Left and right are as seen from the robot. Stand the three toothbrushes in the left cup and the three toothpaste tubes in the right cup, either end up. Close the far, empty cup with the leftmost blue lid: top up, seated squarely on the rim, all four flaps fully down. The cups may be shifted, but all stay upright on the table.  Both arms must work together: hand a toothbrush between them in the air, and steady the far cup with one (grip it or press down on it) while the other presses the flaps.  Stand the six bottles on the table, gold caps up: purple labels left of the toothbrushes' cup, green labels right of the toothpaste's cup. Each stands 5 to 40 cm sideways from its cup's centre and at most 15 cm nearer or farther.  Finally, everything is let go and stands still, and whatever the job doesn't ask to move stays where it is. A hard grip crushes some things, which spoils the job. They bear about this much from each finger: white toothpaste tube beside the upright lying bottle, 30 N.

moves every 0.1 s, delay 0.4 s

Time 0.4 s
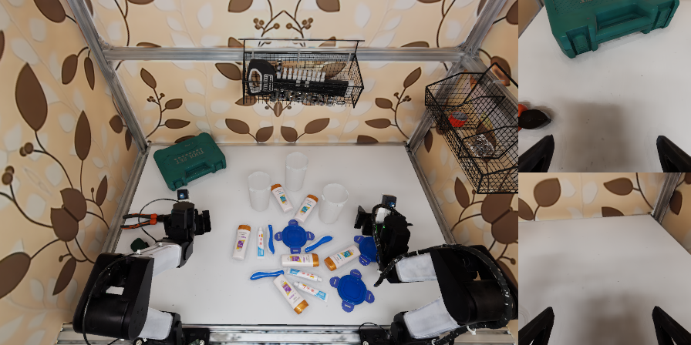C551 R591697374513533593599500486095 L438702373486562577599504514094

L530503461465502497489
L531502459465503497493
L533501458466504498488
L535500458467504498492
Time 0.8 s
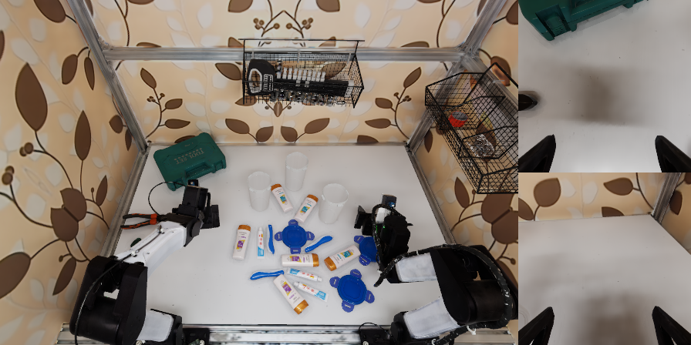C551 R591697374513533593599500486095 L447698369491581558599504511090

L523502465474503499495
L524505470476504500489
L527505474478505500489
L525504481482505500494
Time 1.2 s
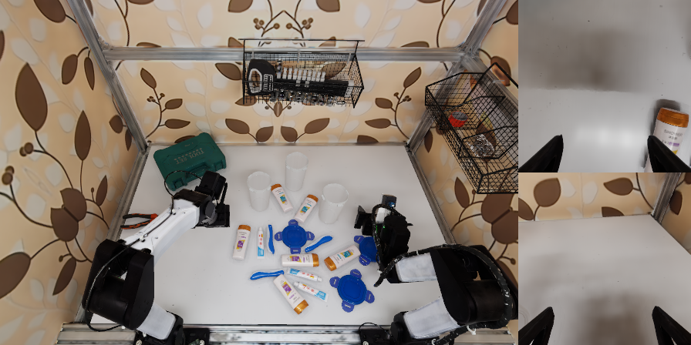C551 R591697374513533593599500486095 L459696362497594534600502504075

L524508483484506500500
L518511484486505501500
L516513487487504501500
L515513489488505501500
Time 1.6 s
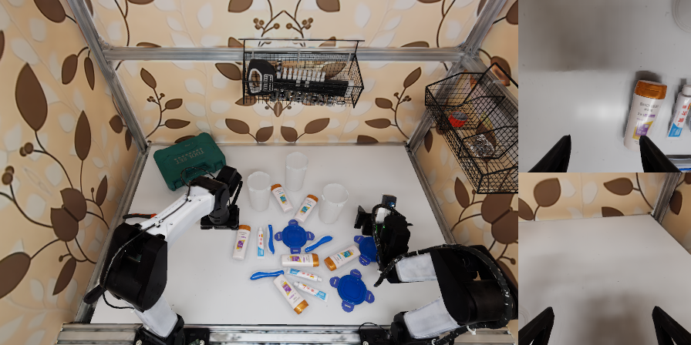C551 R591697374513533593599500486095 L469697357499599515600501498063

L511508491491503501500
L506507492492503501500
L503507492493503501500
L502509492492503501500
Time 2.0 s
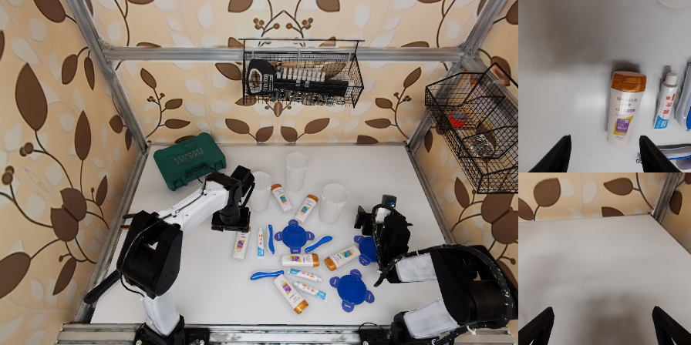C551 R591697374513533593599500486095 L476700355500600504600500492063

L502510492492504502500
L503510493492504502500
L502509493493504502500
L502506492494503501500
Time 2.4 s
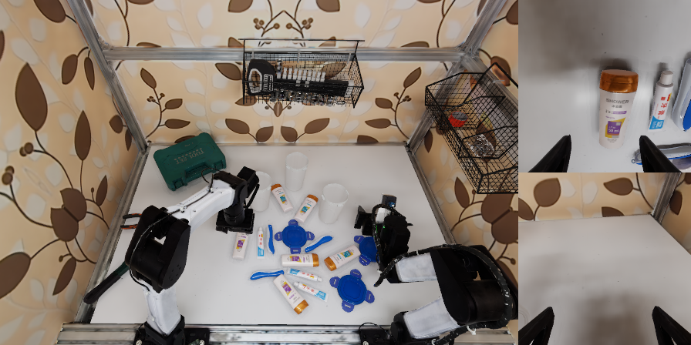C551 R591697374513533593599500486095 L478702355501600500600499490063

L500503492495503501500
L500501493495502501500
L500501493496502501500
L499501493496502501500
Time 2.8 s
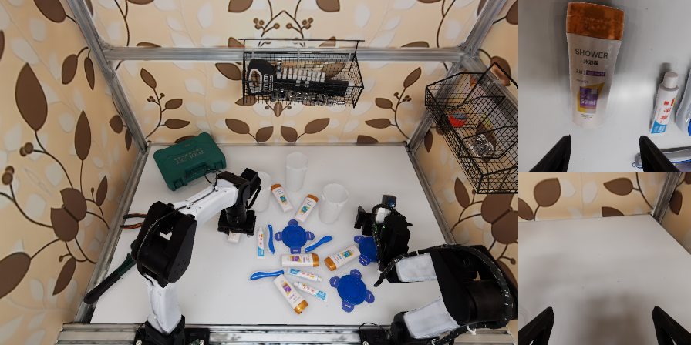C551 R591697374513533593599500486095 L479706355500600496599499488063

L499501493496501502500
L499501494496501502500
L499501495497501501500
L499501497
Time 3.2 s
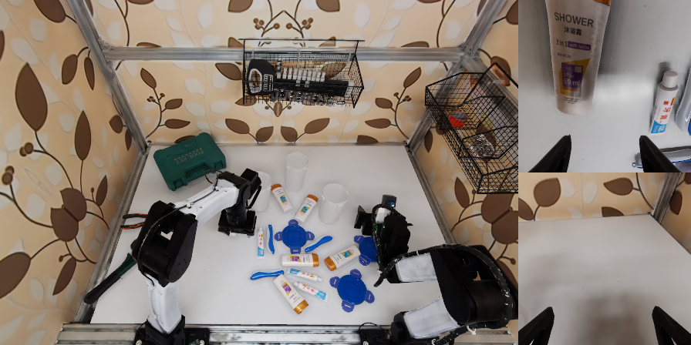C551 R591697374513533593599500486095 L479706354500600495599499487063

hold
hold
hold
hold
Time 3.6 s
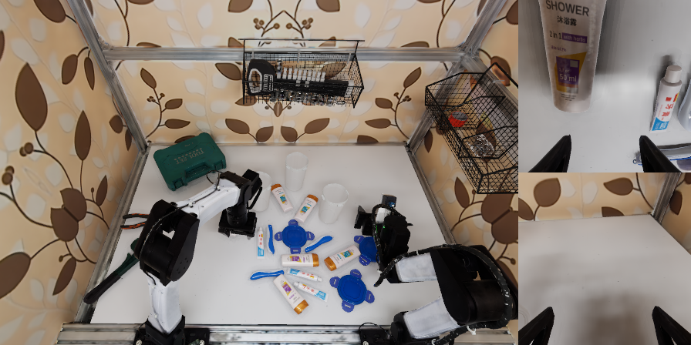C551 R591697374513533593599500486095 L479706353499600492599500486063

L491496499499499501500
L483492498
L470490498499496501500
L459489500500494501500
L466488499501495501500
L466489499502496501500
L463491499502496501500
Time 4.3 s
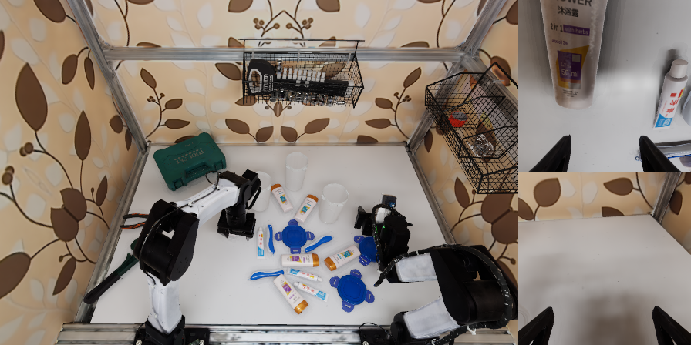C551 R591697374513533593599500486095 L477706352498600490599500486063

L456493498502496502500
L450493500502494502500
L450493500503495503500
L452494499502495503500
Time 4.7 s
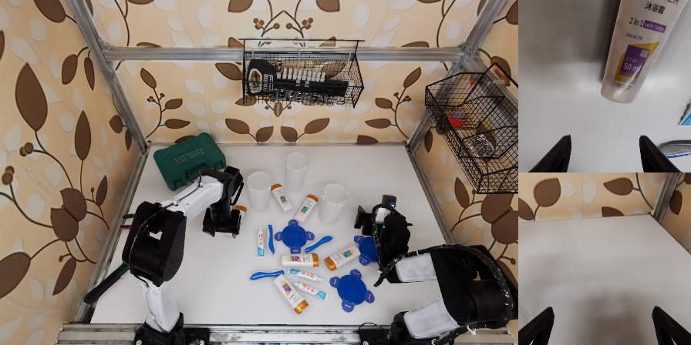C551 R591697374513533593599500486095 L467704353499599489600500493063

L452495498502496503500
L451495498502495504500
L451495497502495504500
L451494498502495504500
